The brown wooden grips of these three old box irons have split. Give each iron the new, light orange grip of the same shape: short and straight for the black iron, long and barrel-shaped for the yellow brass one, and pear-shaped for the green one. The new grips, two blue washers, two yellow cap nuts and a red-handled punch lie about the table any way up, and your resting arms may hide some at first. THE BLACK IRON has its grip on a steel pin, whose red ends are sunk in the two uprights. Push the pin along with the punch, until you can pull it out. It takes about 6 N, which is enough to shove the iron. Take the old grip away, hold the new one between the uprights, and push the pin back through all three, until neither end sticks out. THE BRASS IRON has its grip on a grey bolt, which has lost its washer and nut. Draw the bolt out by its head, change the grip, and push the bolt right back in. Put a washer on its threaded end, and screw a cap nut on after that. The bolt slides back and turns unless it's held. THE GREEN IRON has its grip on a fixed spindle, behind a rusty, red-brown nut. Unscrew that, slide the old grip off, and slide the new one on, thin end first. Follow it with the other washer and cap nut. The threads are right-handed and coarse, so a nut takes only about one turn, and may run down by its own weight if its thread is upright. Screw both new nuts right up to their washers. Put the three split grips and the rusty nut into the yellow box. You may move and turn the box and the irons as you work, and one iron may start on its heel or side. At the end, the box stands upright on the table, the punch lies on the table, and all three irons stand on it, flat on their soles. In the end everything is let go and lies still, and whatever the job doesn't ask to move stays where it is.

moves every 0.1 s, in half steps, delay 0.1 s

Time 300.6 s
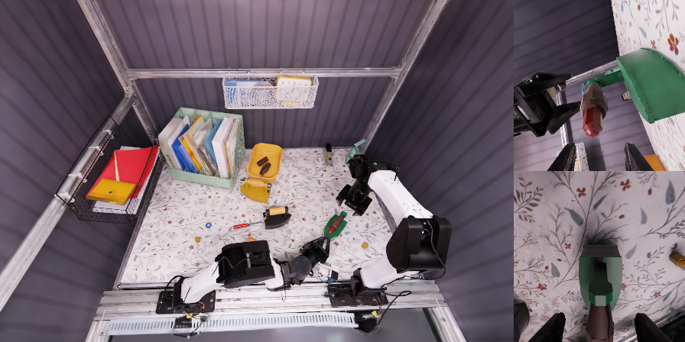C551 R591683344499600499574500432053 L568698320569502572474594522039

L500496500
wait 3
R500512506502500501500 L507502511
R500522513506500500500 L515506519499500502500
R501534511 L523504528
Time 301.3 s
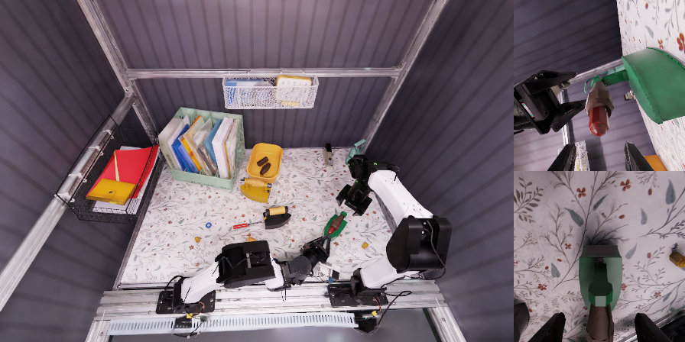C551 R591683344499600499573500432053 L569696320569500572476595523039

R501536509504500499500 L524510530
R500532508 L520518531498500506500
R499526510504500501500 L517520526498502508500
R499518510 L514522517498502508500
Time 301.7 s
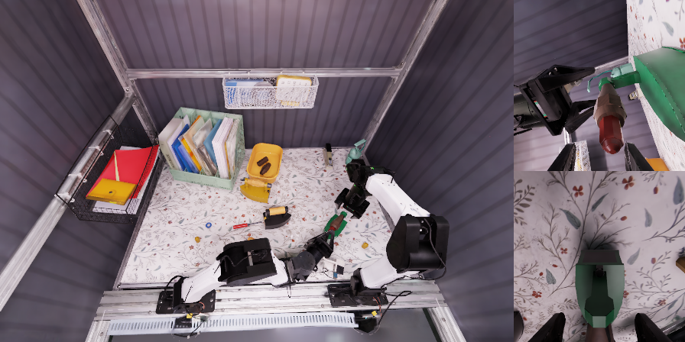C551 R591689344499600499573500432053 L572694324568498573479595523039

R500516508 L512520514498502508500
R501518504500498500500 L512518514498502506500
R501522498 L514516517
R501522498498498499500 L513516519
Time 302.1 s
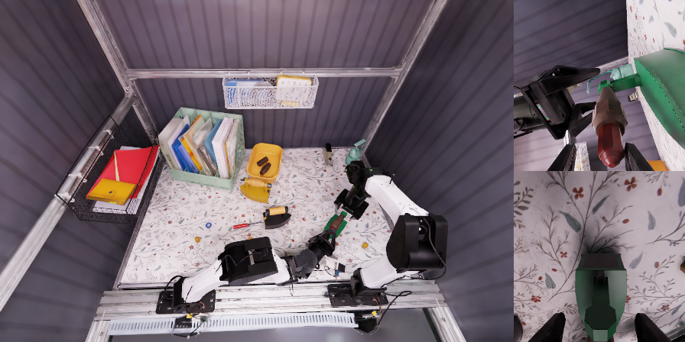C551 R591691344499600499573500432053 L574694325568498573478595523039

R499518498 L510516516
R499512502 L507516512
R499508502 L506518508
R499506502 L504518507
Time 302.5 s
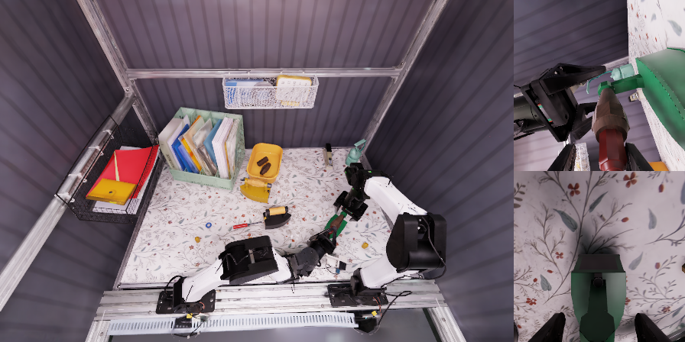C551 R591693343499600499573500432053 L575694327568498573478595523039

R499506502 L504518507
R499506502 L504518507
R499504502 L502516507
R499504502 L501510502
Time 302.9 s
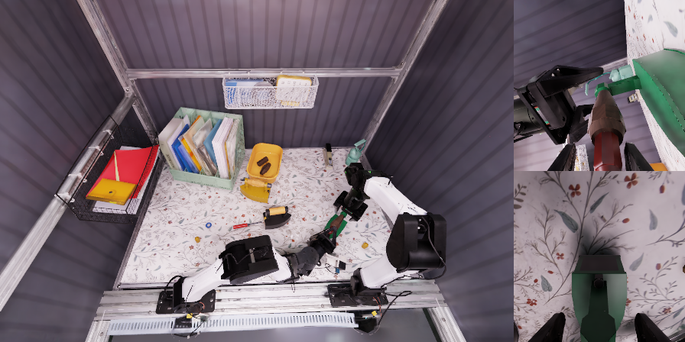C551 R591693344499600499573500432053 L575695327568499573477595523039

L502504501
hold
hold
hold
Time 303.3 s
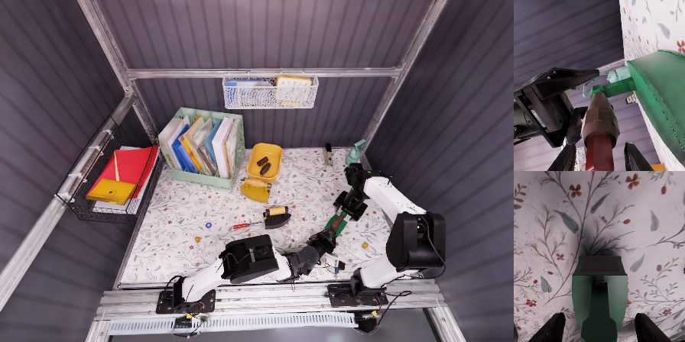C551 R591693344499600499574500432053 L575696328569501573476594522039

hold
R498500499498500499461 L500500500499500498473
R499500498498500499461 L500500500501500498473
R498500499498500499479 L500498500501500498485
R500500500498500499491 L498498499501500498493
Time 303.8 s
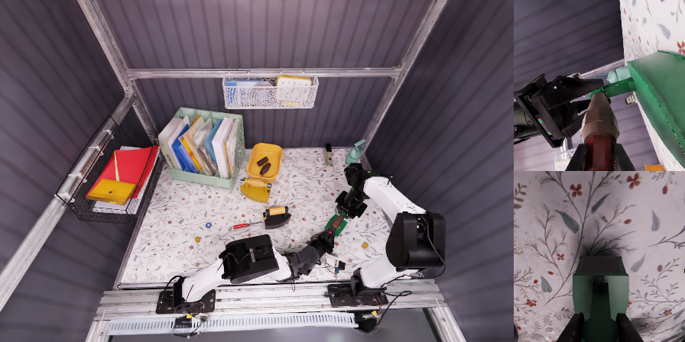C551 R591694344499600499574500432024 L575696328569501573476595522019

R500500500498500499491 L498498499501500498493
R500500500500502500491 L498498499501500498493
hold
hold
L498498499484500483490
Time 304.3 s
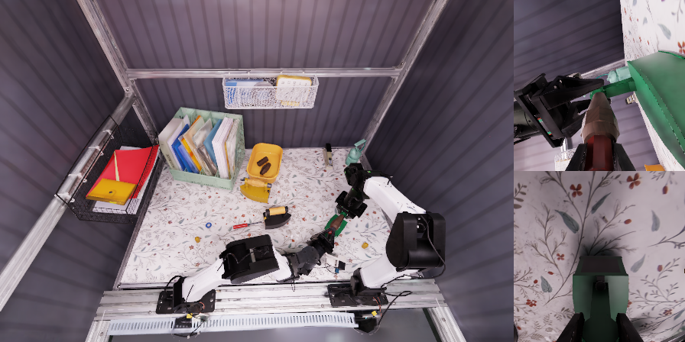C551 R591694344499600499574500432024 L575696328569500573476595522019

L498500499468500467490
L498500499445502441490
L499500498427502423490
L499500498413502409490
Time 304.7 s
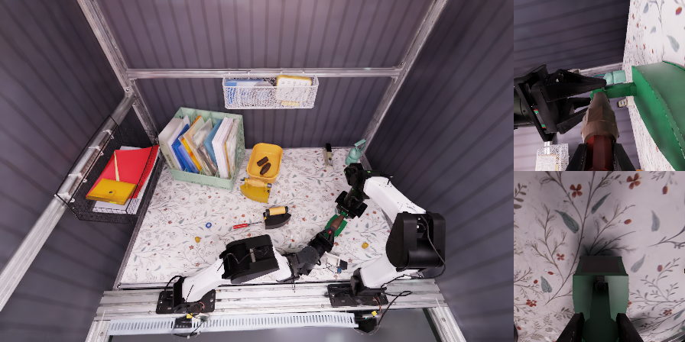C551 R591694344499600499574500432024 L575696327569500573493600506019

L499500498406502402490
L499498498403504399490
L499498498402504397490
L499498498400504396490
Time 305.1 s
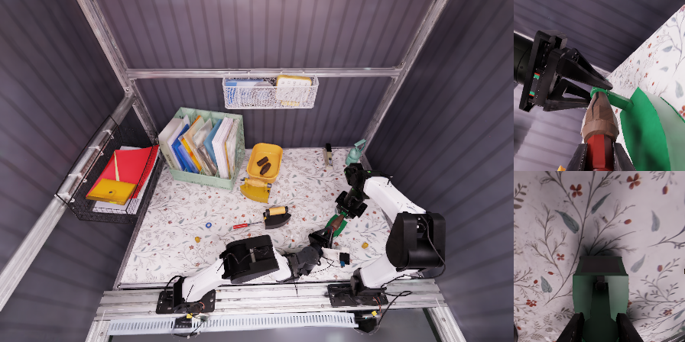C551 R591694344499600499574500432024 L575694327569500573537586465019

L499498498400504396490
L499498498400504396490
L498498499400504396490
L496498499400504396490
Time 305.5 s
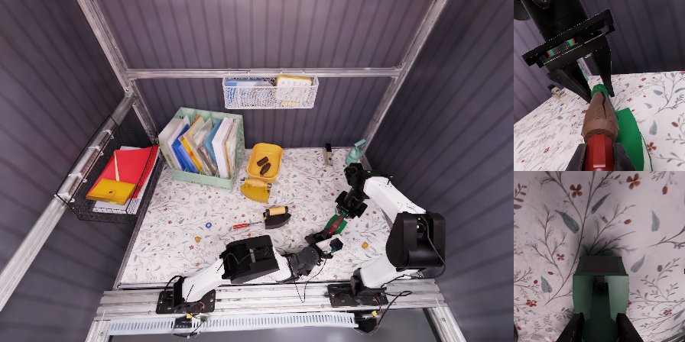C551 R591694344499600499574500432024 L575692328569500573569533435019

L497498497400504396490
L496498499400506396490
L496498499400504396490
L496498499400504396490
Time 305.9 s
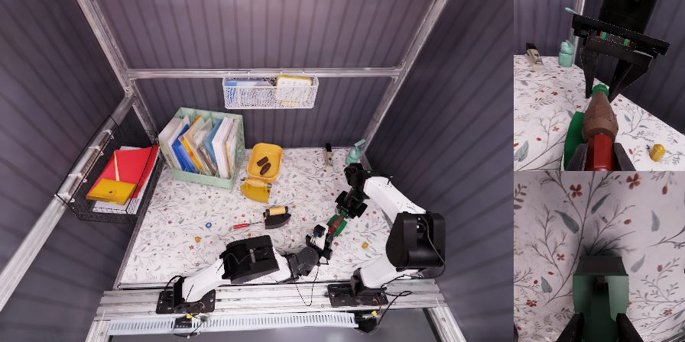C551 R591694344499600499574500432024 L573691329569499573567464436019

L496498499399504398490
L497498497401504399490
L497498495401506399490
L497498495401506399490
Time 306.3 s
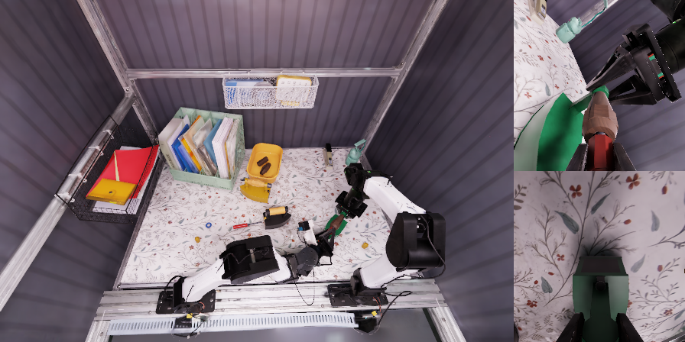C551 R591694344499600499573500432024 L571692330569499573534412467019

L497498495401506399490
L497498495410504410490
L497500495422504420490
L497500495445502446490
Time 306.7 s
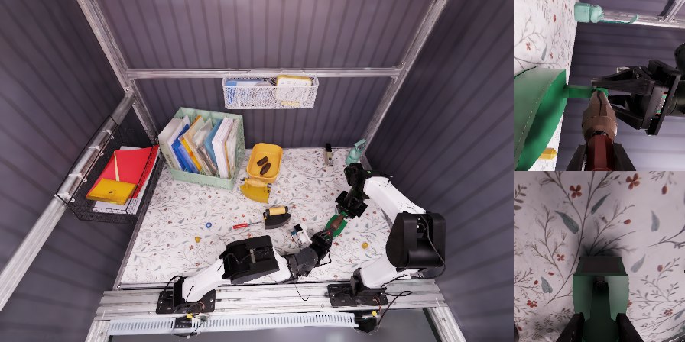C551 R591694344499600499573500432024 L570694331569499572487401511019

L499500496464502466490
L499500496481502482517
L499500498490500493517
L499500496497500497513
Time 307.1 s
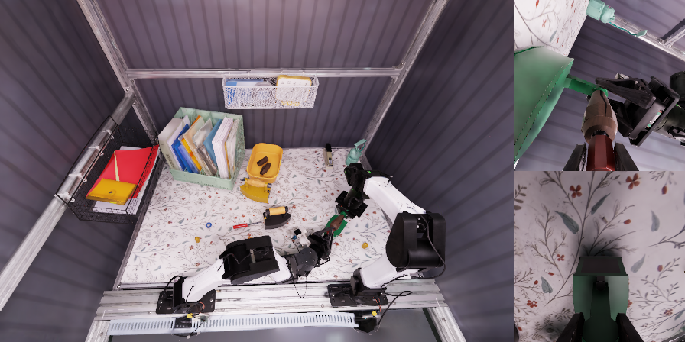C551 R591694344499600499573500432024 L570695331569499572468410529028

L499502496
L499500496
hold
hold
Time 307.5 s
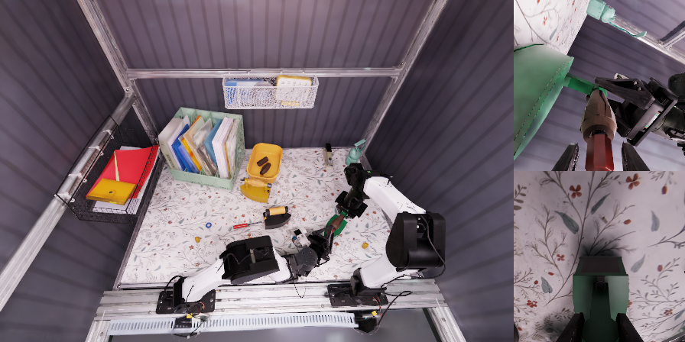C551 R591694344499600499573500432024 L570694331569499572466411530034

L498504501
L498504501518498522500
L498502501537498543500
L498504499568496573500
L496504499590496596500
L496504499605494614500
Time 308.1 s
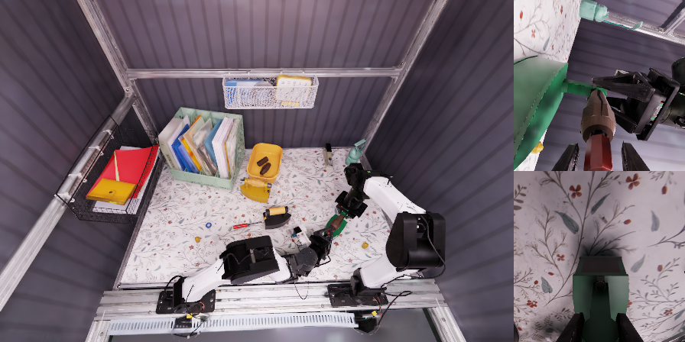C551 R591694344499600499573500432024 L570694330569498572485402512034

L496504501613494622500
L498500501618494626500
L498500501622494629500
L498500499624494630500
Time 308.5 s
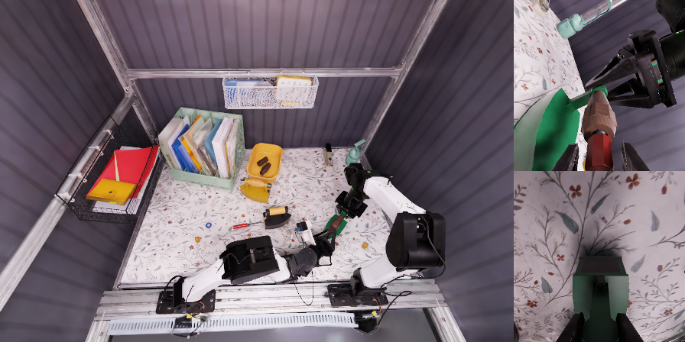C551 R591694344499600499573500432024 L571692329569498572538415462034

L498500499624494630500
L498500501624494630500
L498498501624494630500
L496498501622494629500
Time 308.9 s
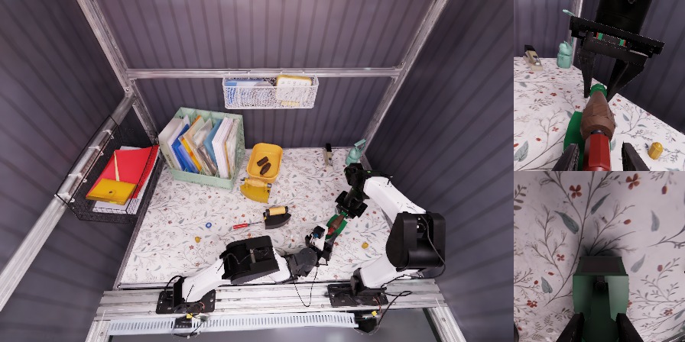C551 R591694344499600499573500432024 L573691327570498572571483431034

L498498501622494629500
L498498501622494629500
L498496501622494629500
L498494501622494627500
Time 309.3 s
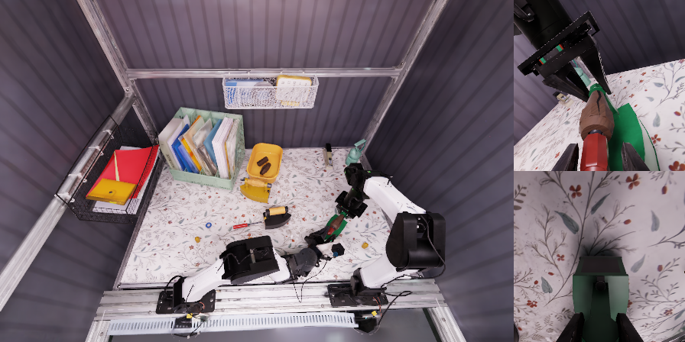C551 R591694344499600499573500432024 L575693326570499571556563446034

L498494501622494627500
L498492501613494616500
L498492501601496606500
L498492501575496577500
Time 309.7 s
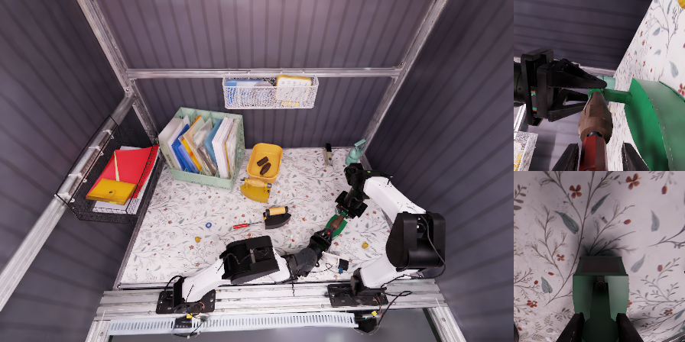C551 R591694344499600499573500432024 L575696326570500571506600494034

L498492501551498553500
L498492501529498530500
L498492501516498515500
L498492499508498509500
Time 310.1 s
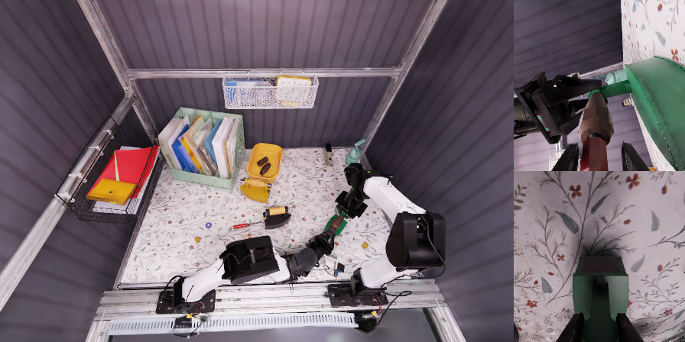C551 R591694344499600499573500432024 L574697326570501572479596520034

L498492501
L498492499
L498490499
L500490500
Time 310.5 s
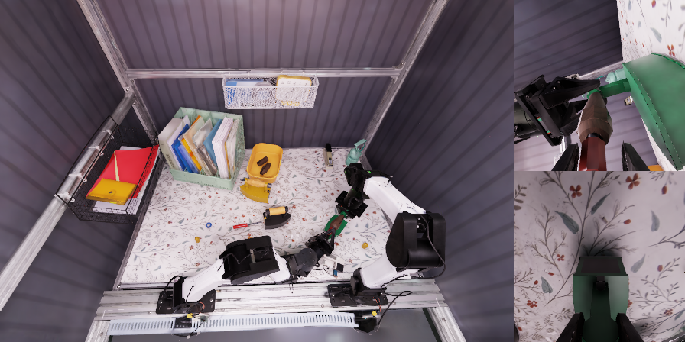C551 R591694344499600499573500432024 L574698326570501572476595522034

L500488500
L501486498
L501486498
L501488498
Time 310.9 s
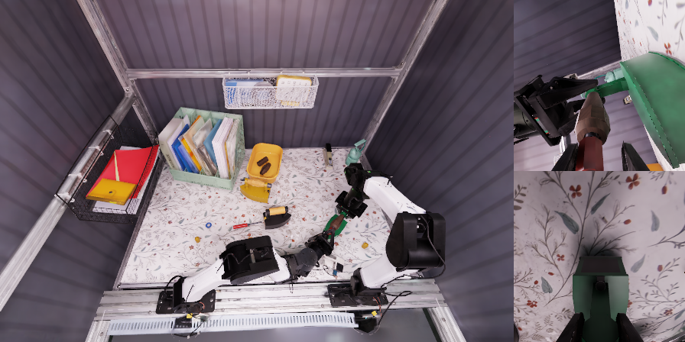C551 R591694344499600499573500432024 L574698326569502572475594522034

L501492498
hold
hold
hold
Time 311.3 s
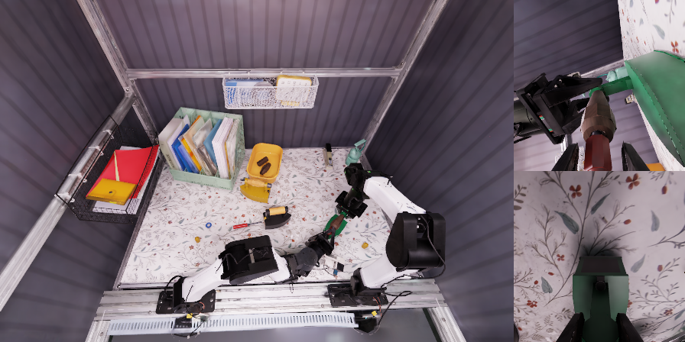C551 R591694344499600499573500432024 L574697326569501572476594522034

L500500500499502498477
L500498500499502498477
L502498501499502498487
L500502500500500500493
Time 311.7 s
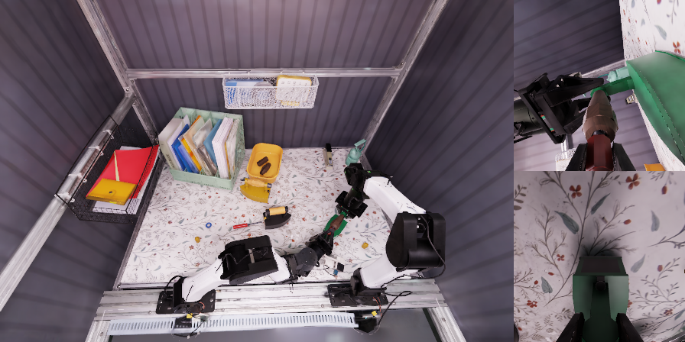C551 R591694344499600499573500432024 L574696326569501572476595522019

L500502500500500500493
L499502502500500500493
L500502500484500485490
L500502500468502467490
L500502500444502443490
L500502500427502423490
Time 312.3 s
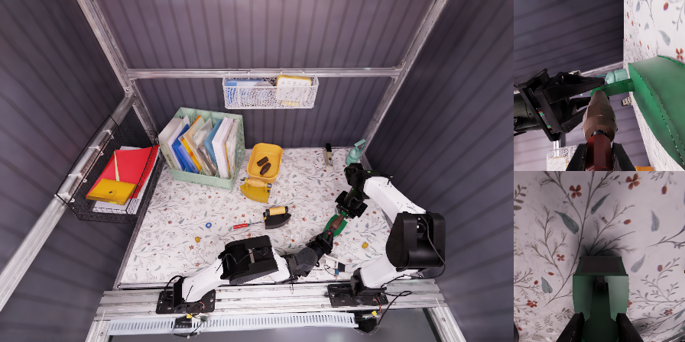C551 R591694344499600499573500432024 L574696326569501572485598514019

L500500500412504411490
L500500500406504402490
L500500500403504399490
L500500500401504399490
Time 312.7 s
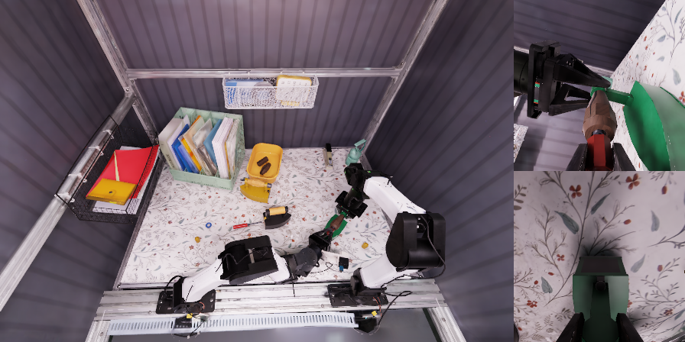C551 R591694344499600499573500432024 L574694325570500572526593475019

L500500500400504396490
L500500500400504396490
L500500500400504396490
L500498500400504396490
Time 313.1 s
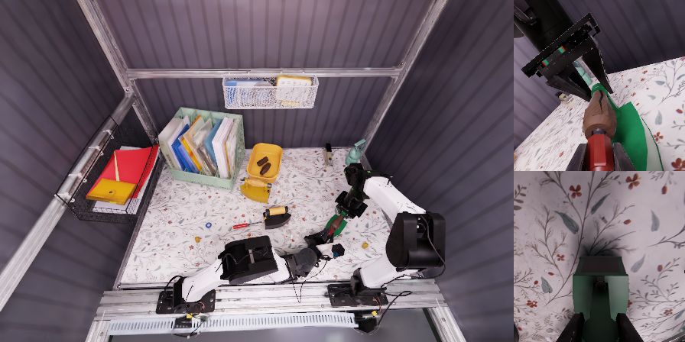C551 R591694344499600499573500432024 L574692326570500572563549439019

L500498500400504396490
L500498500400504396490
L498498501400504396490
L498498501400504396490
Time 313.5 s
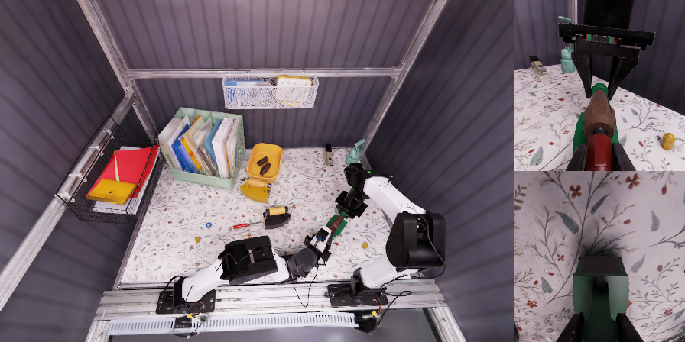C551 R591694344499600499573500432024 L572691327569499572571481432019

L498498501400504396490
L498498501400504396490
L498498501402504397490
L497498503402504397490
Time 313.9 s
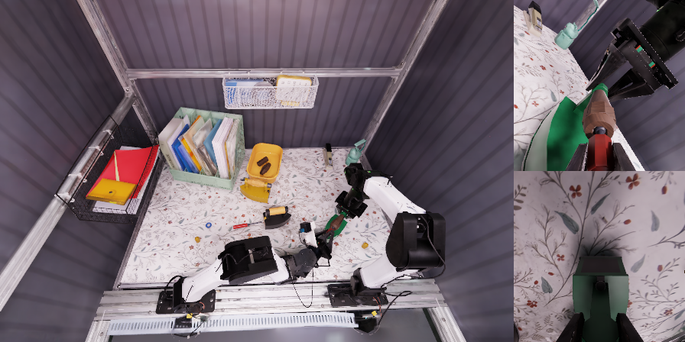C551 R591694344499600499573500432024 L570692329569499572545422457019

L497500503401504399490
L497500503401502399490
L494498500411502408490
L492498500423502418490
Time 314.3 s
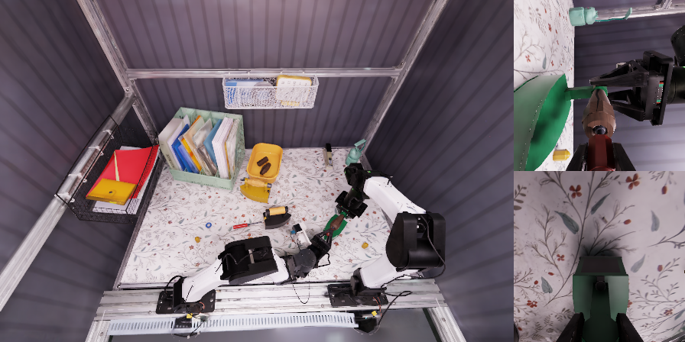C551 R591694344499600499573500432024 L569693329569499572498400501018

L486498492447500442490
L479496485465500462490
L475498480481498480490
L475496478491498489490
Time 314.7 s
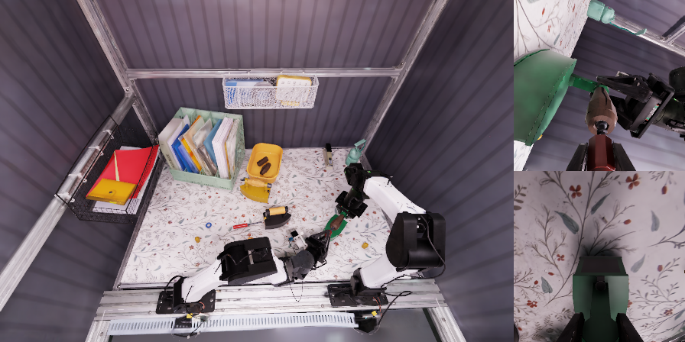C551 R591694344499600499573500432024 L566696328569501572472408528018

L484490485498498493490
L490490491
L496488499
L498490499
